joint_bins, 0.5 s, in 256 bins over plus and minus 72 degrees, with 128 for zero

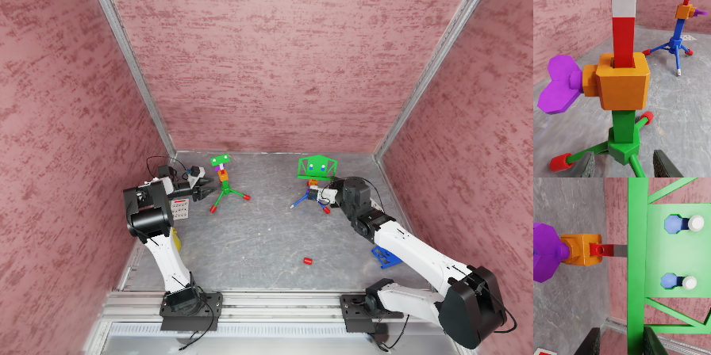R joints 25 69 44 1 17 -80, 371 -187 237, 92 10 -38, 38 1 92, 35. L joints 20 119 75 -28 76 72, 433 290 127, 40 -89 -24, -91 -41 -1, 46. Camera -120 75 863, 63 -2 -78, 0 -100 3

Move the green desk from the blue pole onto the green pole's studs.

127 133 130 131 128 128 93 128 128 128 128 128 128 129
